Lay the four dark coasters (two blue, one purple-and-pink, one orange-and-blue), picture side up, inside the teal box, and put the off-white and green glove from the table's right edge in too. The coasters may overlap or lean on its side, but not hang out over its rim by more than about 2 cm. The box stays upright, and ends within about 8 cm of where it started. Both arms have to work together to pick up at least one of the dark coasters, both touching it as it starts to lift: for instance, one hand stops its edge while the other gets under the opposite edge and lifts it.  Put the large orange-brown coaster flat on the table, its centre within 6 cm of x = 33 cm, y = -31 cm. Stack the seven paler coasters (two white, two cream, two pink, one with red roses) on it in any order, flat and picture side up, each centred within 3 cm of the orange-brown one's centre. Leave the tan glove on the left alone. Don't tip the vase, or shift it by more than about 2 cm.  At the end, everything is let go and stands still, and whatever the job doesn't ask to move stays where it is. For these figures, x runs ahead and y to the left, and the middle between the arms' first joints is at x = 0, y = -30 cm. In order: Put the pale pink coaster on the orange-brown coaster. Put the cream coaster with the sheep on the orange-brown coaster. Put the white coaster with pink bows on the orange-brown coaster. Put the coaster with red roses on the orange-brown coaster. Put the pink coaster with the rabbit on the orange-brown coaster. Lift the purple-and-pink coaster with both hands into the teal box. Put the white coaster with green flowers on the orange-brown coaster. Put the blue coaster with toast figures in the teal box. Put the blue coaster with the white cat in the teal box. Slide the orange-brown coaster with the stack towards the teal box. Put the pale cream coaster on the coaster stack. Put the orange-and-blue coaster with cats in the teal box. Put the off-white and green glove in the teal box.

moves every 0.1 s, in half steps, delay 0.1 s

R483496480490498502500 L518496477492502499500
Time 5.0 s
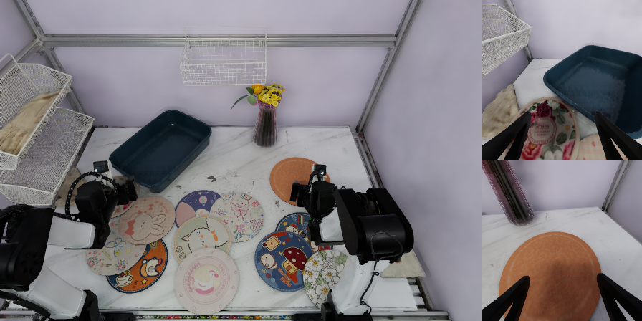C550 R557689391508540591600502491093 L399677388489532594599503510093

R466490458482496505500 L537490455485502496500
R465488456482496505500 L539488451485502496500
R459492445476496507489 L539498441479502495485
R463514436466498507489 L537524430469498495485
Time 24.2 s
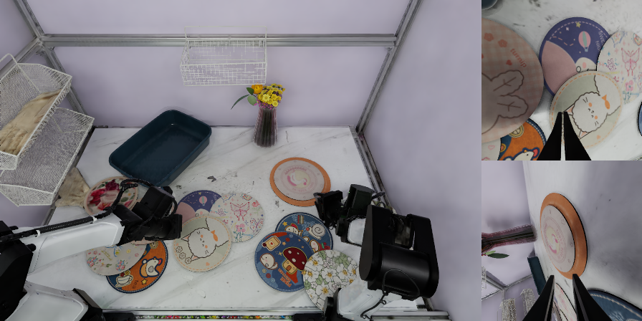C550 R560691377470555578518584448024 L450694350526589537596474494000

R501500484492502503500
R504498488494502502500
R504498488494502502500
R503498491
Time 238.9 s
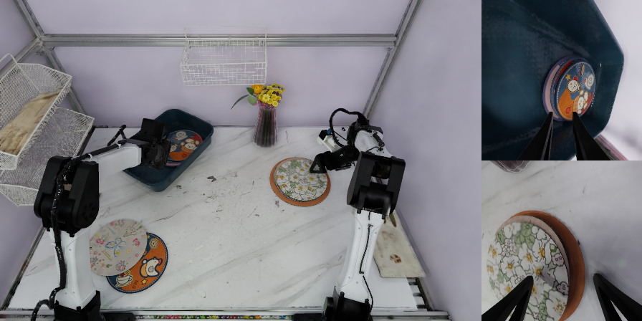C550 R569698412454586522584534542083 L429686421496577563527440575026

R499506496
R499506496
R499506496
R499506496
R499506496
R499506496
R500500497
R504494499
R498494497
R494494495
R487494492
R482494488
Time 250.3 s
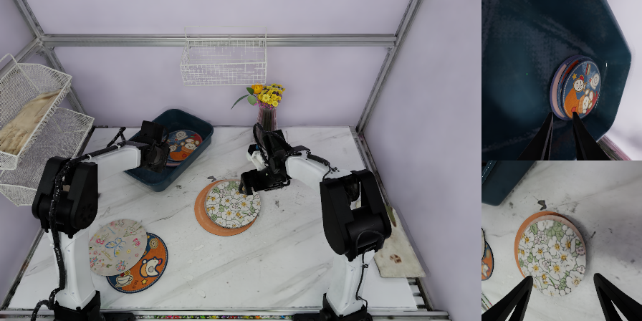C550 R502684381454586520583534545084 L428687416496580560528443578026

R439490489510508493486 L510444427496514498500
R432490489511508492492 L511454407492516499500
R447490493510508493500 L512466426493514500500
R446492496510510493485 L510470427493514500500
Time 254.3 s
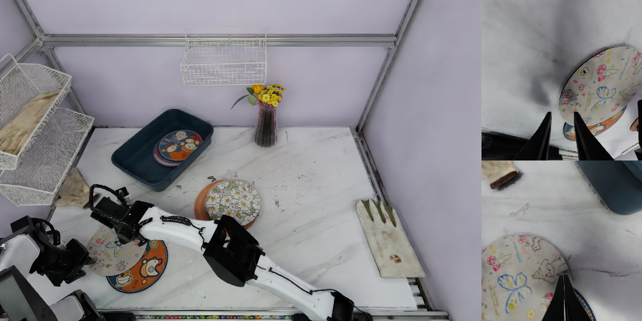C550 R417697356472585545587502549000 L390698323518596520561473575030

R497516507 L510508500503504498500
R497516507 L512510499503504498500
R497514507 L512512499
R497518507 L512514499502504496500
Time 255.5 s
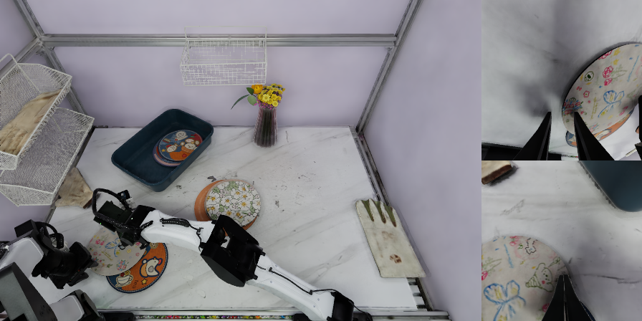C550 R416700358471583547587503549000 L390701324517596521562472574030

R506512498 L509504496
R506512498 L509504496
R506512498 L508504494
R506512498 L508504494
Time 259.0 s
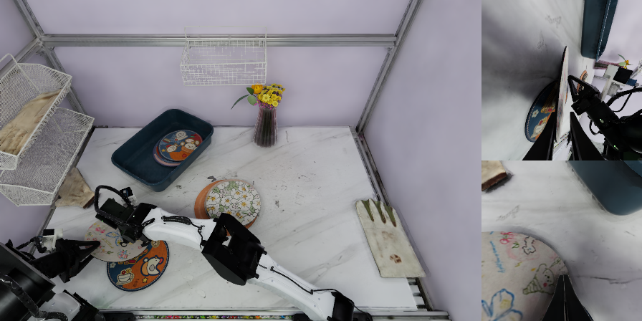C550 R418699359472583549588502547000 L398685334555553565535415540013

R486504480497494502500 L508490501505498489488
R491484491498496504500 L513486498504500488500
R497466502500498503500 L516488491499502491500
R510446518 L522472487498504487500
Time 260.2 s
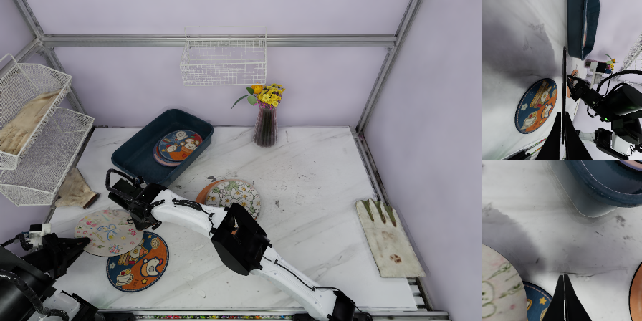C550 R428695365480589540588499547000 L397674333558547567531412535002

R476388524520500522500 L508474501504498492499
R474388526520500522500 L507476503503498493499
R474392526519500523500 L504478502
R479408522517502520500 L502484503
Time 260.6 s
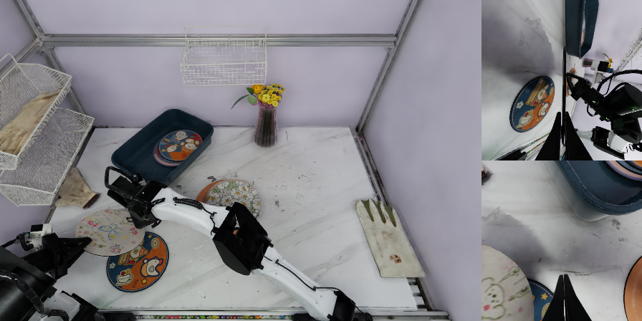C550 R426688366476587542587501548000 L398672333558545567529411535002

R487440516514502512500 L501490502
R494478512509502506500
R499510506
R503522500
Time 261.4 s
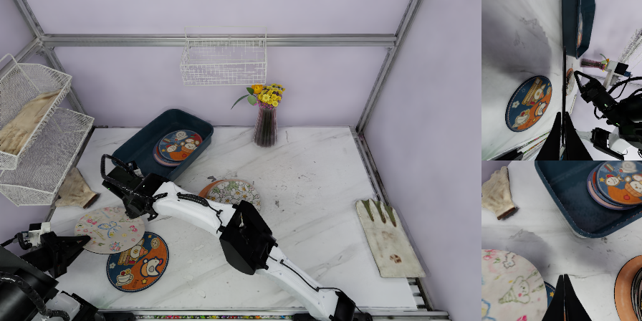C550 R425680368471582548588503548000 L398671333559544568528410534003

R500506497
hold
hold
hold
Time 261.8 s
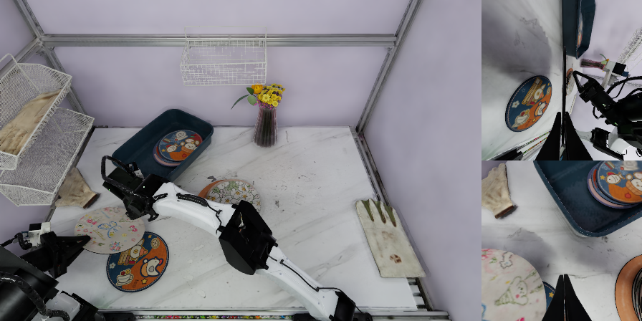C550 R425681368471583548588503548000 L398671333559544568527410535003

hold
R528492495494506499500
R558484492492510499500
R556478493491510501500
R558460496493514507500
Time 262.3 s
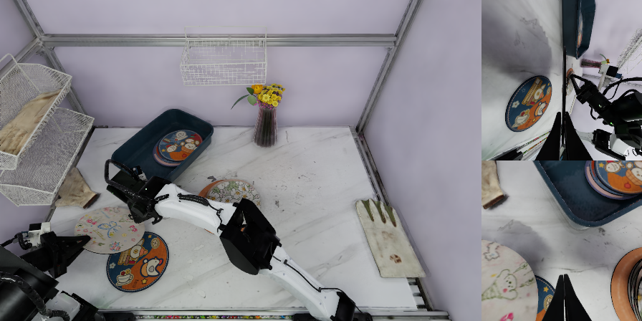C550 R432683365477586545588499547000 L398671333559544568528410535003

R563456503494516512500
R582470499490520510500
R560478502490516510500
R554480501490516510500 L517492507502502499499
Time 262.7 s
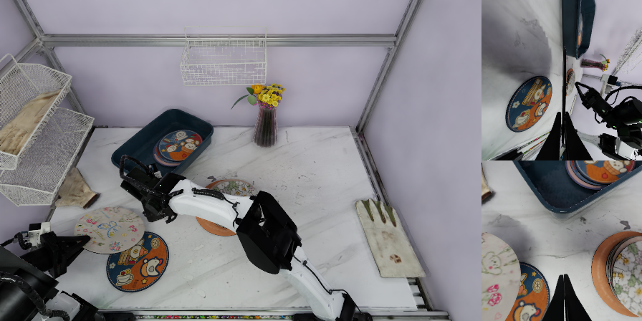C550 R444679364479587545592502540000 L398671333558544568528410534003

R559484498490516510500 L533482516
R580490488485518506500 L548472520503504498499
R560486495489514508500 L536480516501498492499
R558480499490516510500 L546486521500496486499
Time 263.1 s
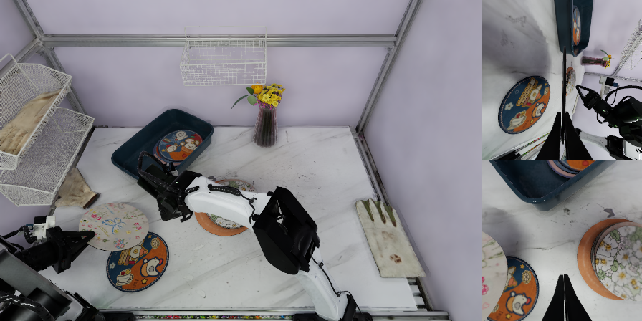C550 R454677363481589542594504534000 L403667336559546567534411531003

R566486493489516508500 L561492528499498484499
R583494486485518503500 L578486536501500487499
R560492492488514504500 L549486532501494487499
R560490492489514505500 L540488540499490484499
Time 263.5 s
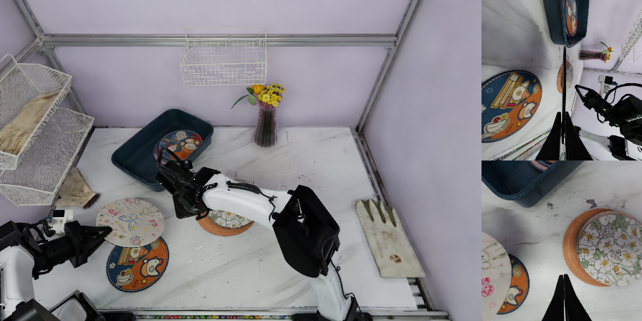C550 R465676362483590540596506527000 L416665337563543564535410527003

R569496486486514505500 L542494549497490485499
R588502483482518503500 L563500551498496490499
R566496490485514503500 L535494546501488494499
R565496489485514503500 L528490558505482497499
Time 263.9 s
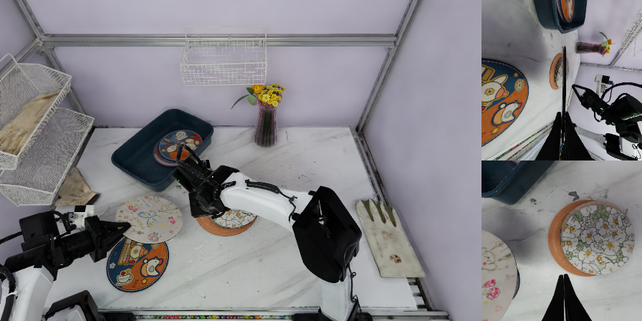C550 R477675361485591538598508519000 L428665340570541559530409528002

R571500482484514501500 L532494563506482498499
R589506477481516501500 L556498563507488500499
R569502484486514500500 L533494558510486500499
R566502483486514500500 L529492563514482500499
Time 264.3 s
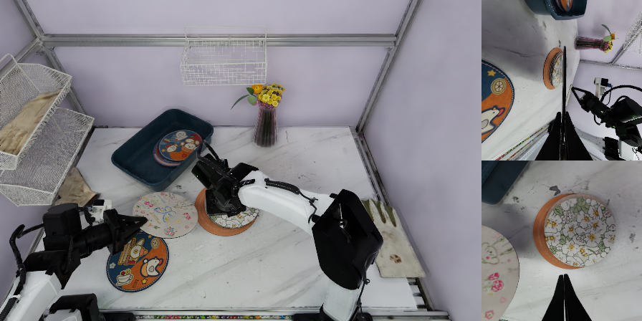C550 R489674360487593535599509512000 L438666344571542556529409531002

R570504481484514501500 L536492565516482499499
R588508475481516501500 L561492563518488497499
R571504480484514501500 L541490555516488499499
R568504479484512501500 L537486560519484496499
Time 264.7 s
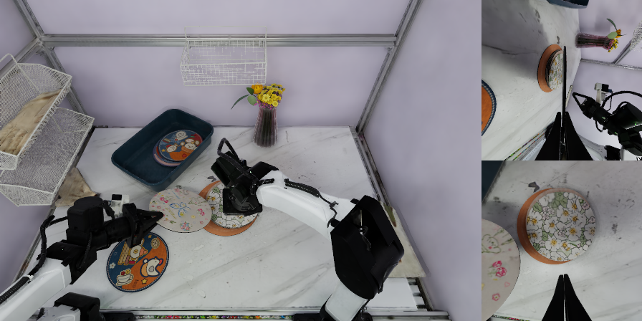C550 R500674359489594532599510503000 L447670349572544554530411533003

R569508476483510500500 L543482562524486496499
R585512472480512499500 L566486564523490494499
R567508478483510500500 L546478556523490494499
R566506476483508500500 L545466561528488491499
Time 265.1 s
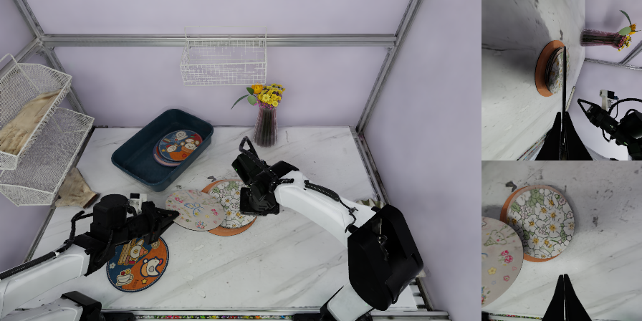C550 R512674358492596528599510495000 L456676353571547553532412535003

R568510475481508501500 L552458568531490488499
R583514469478510500500 L571474570528494488499
R568510475483508500500 L551474555525492490499
R561512472483506500500 L548478555526492489499
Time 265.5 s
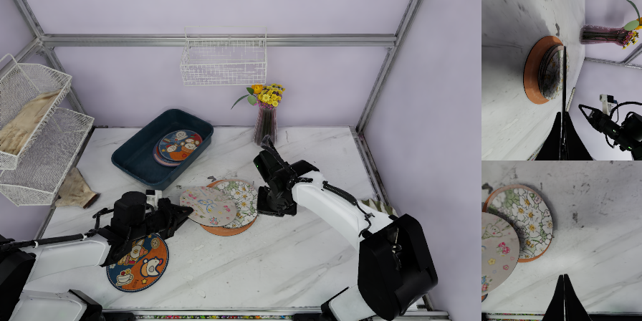C550 R524675356494597524599510487000 L465679358572544553531411532003

R565516471481506501500 L551482555527492486499
R580520468480510502500 L564502557525494487499
R562516474482508503500 L546492546522494487499
R527508476487500502500 L522494536521492488499
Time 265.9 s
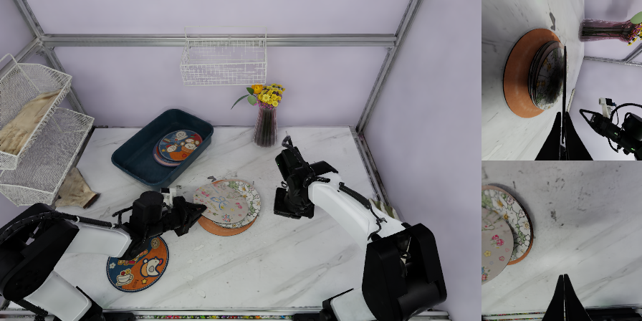C550 R536677355496598520598508479000 L474682364574539555529408527003

R501506480490496502500 L503508525516490491499
R495504482491496504500 L499514520515490494499
R495504482491496504500 L496516515512492496499
R496504483491498504500 L492508510509492499514
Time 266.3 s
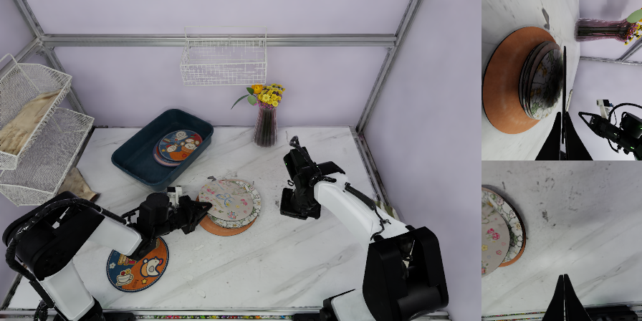C550 R536677354496598519598508481000 L476684366575534557525406523002

R497504485492498503500 L493500507507492500513
R499504491494500502500 L488516504496492512515
R501502494 L487532502487492524506
L490540502481494533509
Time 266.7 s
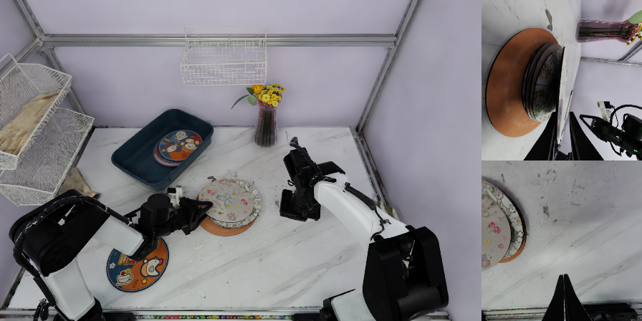C550 R536677352494599516598509482000 L475688365573540556529409528020

L492538506481496535506
L484530499488496528500
L472526488495496521500
L462520477499496513500
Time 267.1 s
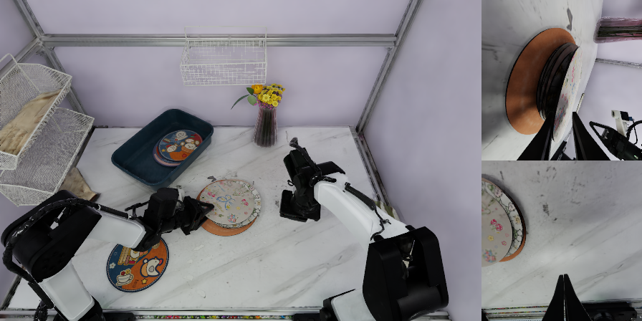C550 R536678352494599516598509482000 L474692365567554550540416537025

L458514475504496509500
L449522465496496512500
L443530460490496517500
L451524471492496513500
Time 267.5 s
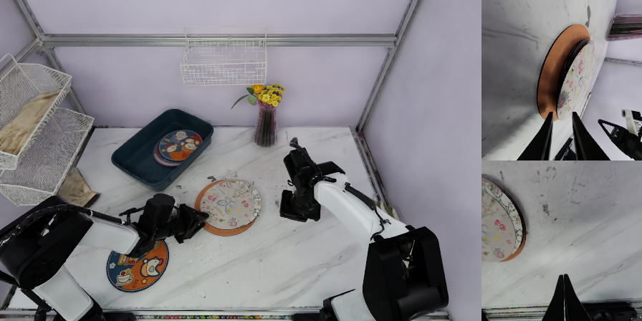C550 R536678352494599516598509482000 L469695358564560547545420541025

L466496487500496507500
L480474499507496503500
L487456506512496499500
L490466510512496499500
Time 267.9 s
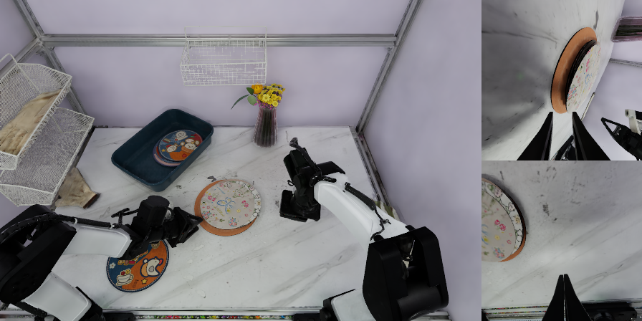C550 R536678352494599516598509482000 L466692356563561547545421542025

L489474512510496500500
L490478514510496500500
L491470516512496499500
L494466519513496498500
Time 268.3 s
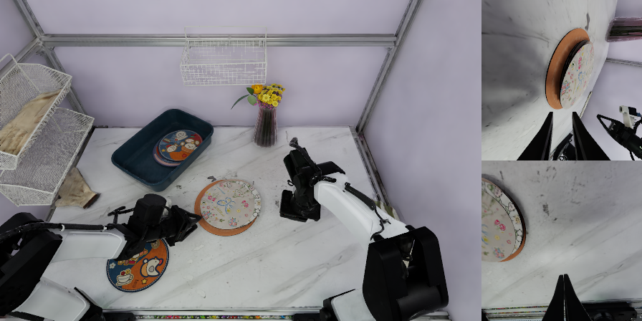C550 R536678352494599515598509482000 L465690356564561548545421541025

L495466521513496498500
L495468521513496498500
L495468521513496498500
L497468519513496498500
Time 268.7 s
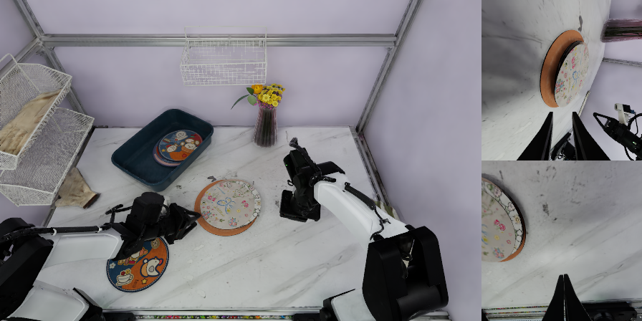C550 R536678352494599515598509481000 L465687356564559549544420540025

L497472519513496498500
L497478519512496499500
L495482518512496499500
L495484518510496500500
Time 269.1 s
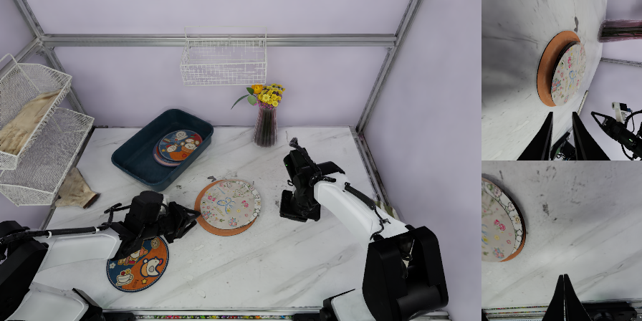C550 R536678352494599515598509482000 L465685356564559549544419539025

L495484518512496499500
L497482519512496499500
L497482519510496498500
L499484516509496499500
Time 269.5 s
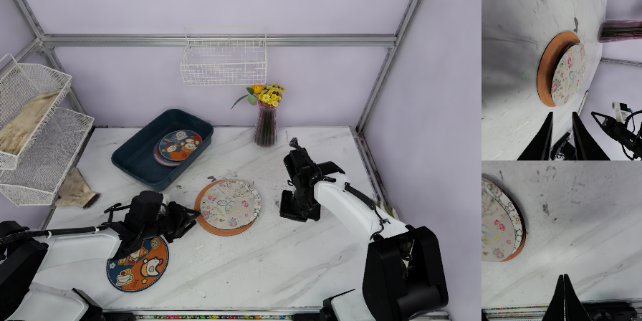C550 R536678352494599515598509482000 L465685357564558550544419538025

L499488513506498498500
L500492507
L500496503
hold
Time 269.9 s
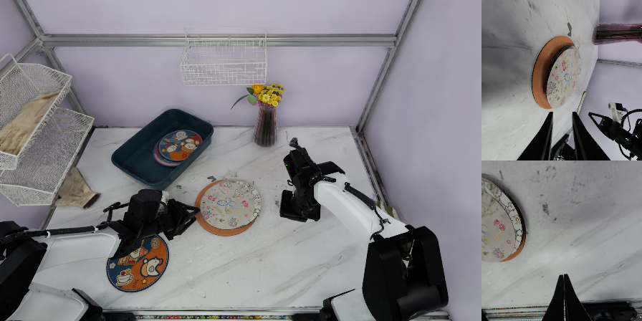C550 R536678352494599515598509482000 L465683358564556552543417536025

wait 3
R469494495499496498500 L476498487497502509500
R442488490497492500500 L452492477497506519500
R440488491497492500500 L453494474495506521500
R438490487497494500500 L447508466491510526500
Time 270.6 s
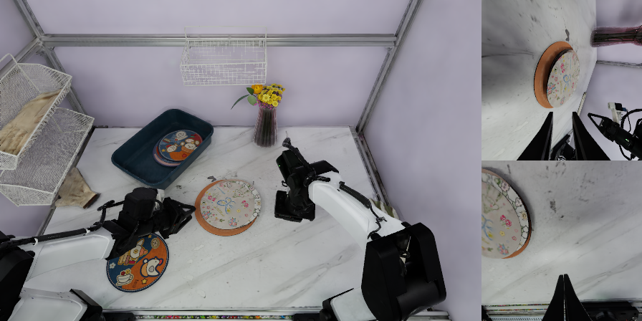C550 R528677351492599514599509488000 L460678359562556555546417533025

R435496484495496496500 L441528454483514531500
R424500482495496496500 L428534445481516535500
R442500487 L448528451483514529500
R446502489497500495500 L451528447483516529492
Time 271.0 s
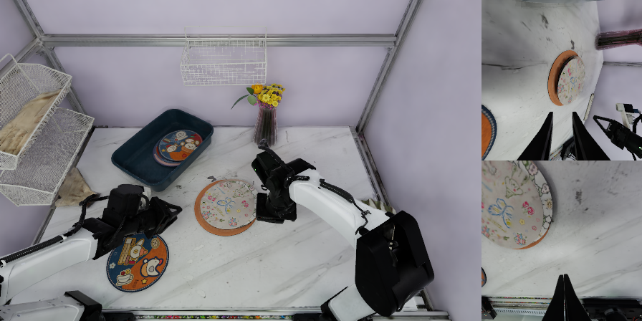C550 R516677349492599511599509494000 L450678355555565553557425533025

R440504488497498495500 L444534444480518531492
R425506487497494495500 L430530442480516534495
R442506487 L448526451484516526500
R445508487498498497500 L449528445482518527500
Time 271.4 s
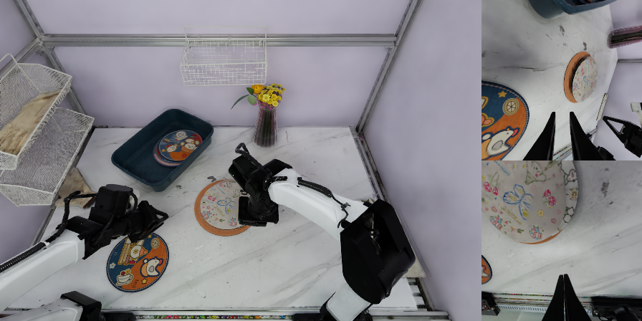C550 R504678346492599508600508498000 L441679351547574548568435533018

R440512488498498497500 L444532444481518528500
R425514487497494495500 L433530442480516531500
R442512487498496497500 L450524449484516523500
R443516488498498497500 L451526447484516526492
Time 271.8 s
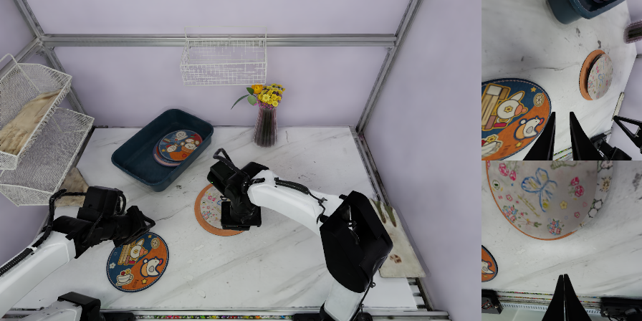C550 R493680344493600506600507503000 L431681346539581543577446532018

R440518488498496497500 L445530446483516529492
R423524488498494497500 L432530445483516531500
R441520485498494497500 L445526453484514526500
R444524486496496498500 L446528450484514526500
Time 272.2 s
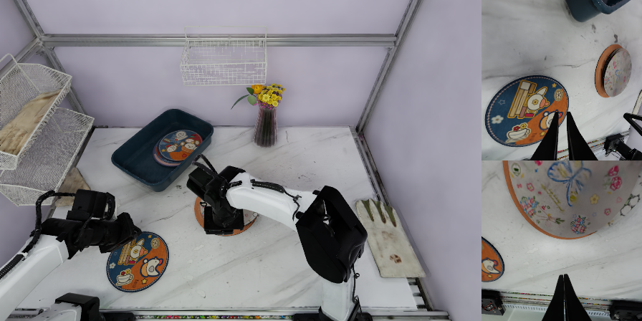C550 R483684342494600504600506508000 L422683341530587539585457530009

R440528488496496498500 L445530448483516529500
R426536488496492498500 L433532446485514530500
R441532482496492498500 L448530451484514526500
R449538482494492499500 L449538448481514525492
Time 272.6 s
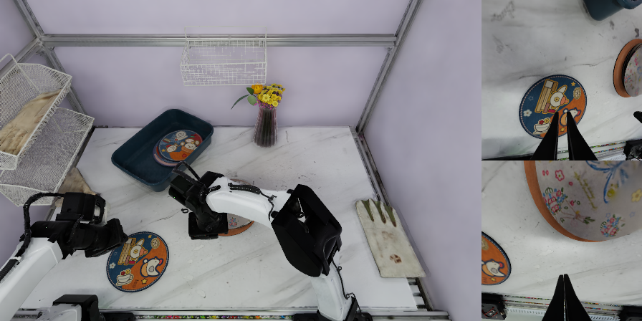C550 R472689341495600501599504512000 L413684338520591537591469527009

R452544487494494499500 L448546443479516526492
R444550490496494501500 L442552441479514526500
R450548488497494500500 L454548442480514524500
R470528489 L463548447480514521500
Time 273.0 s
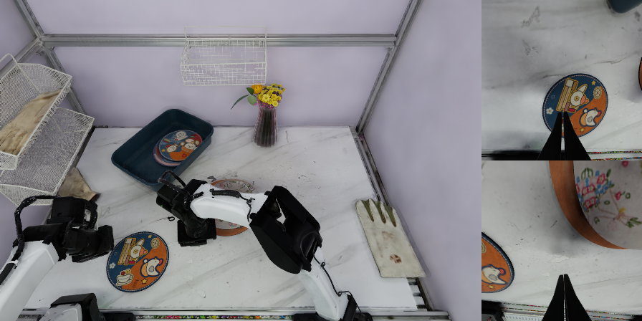C550 R465697339497600499599504516000 L404688334509594534595482524000

R482510495 L472546453481512518500
R492498499 L474548455483510517500
R493498500 L478542462485508513500
R496500498 L480536468488506511500
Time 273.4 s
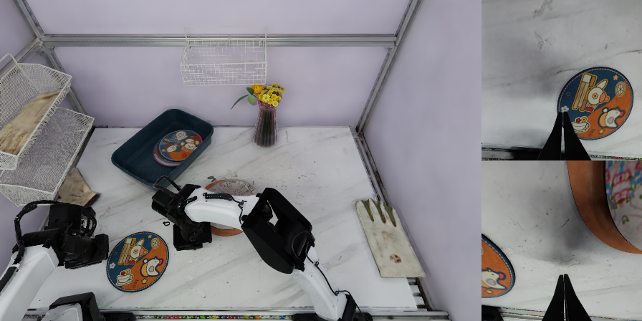C550 R464698339496600499598504517000 L400692330502595530598492520000

R496500498 L485532471489504508500
R496502498 L488532472489504508500
R496500498 L491532472487504506500
L491532472487504506500
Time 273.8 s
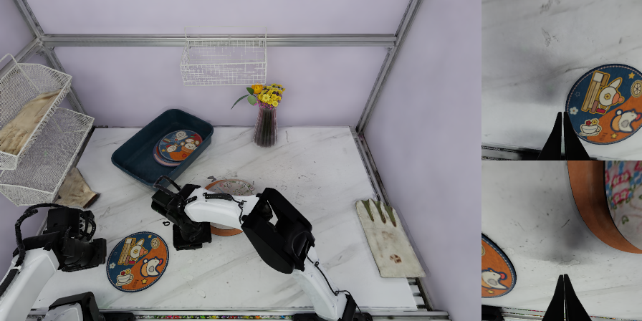C550 R463698339496600499599504516000 L397694329498596529598497518000

L493530473489502505500
R502504499 L496526473488502504500
R502504499 L500524476488500501500
R502504499 L503520476489500498500
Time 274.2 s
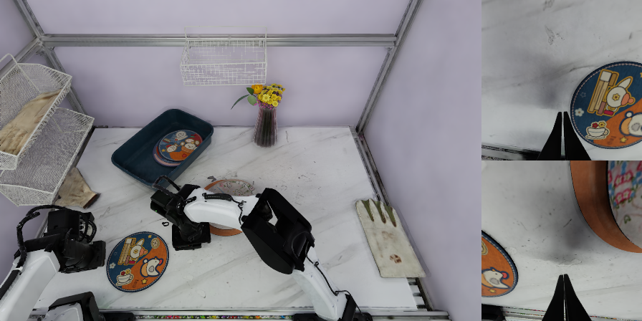C550 R463698339496600499599504516000 L395695329495596529599500517000

L503520476489500498500
L504520475488500496500
L507522475488500496500
L507520478489500498500
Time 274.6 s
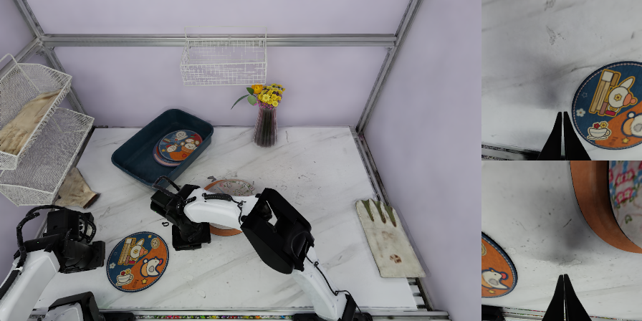C550 R463698339496600499599504516000 L395696328495596528599500516000

L506514481491500497500
L504506488
L503502493
hold
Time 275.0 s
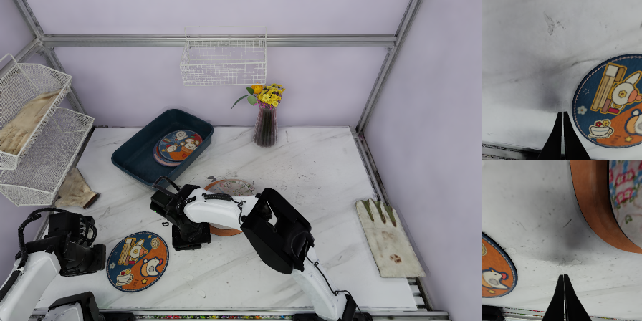C550 R463698339496600499599504516000 L395697326496597525599500516000

hold
hold
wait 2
R507508500 L505506504
R511514502 L508514504
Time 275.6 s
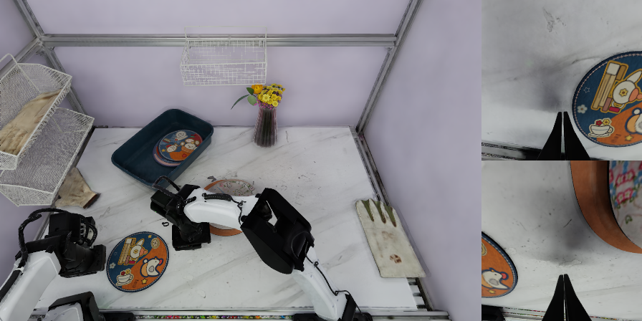C550 R463698339496600499599505516000 L395698325496597524599500517000

R513518501 L507518503
R508516504 L503518505
R505512507 L500514507
R502512506 L500512510506498501500
